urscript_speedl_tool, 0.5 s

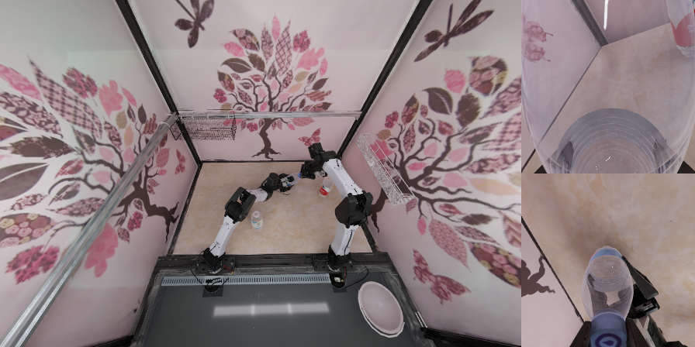R 247 685 561, -26 91 32, -12 30 -95, 30. L 193 800 604, 82 25 51, 36 47 -81, 67. Camera 894, -1 77 64, 100 1 0

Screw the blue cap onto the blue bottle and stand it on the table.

speedl(in_tool([0.001, -0.001, -0.017, 0.00, -0.01, 0.01]), a=5) # right
rq_move(128) # right
speedl(in_tool([-0.006, 0.003, 0.001, 0.00, 0.00, 0.01]), a=5) # left
rq_move(101) # left
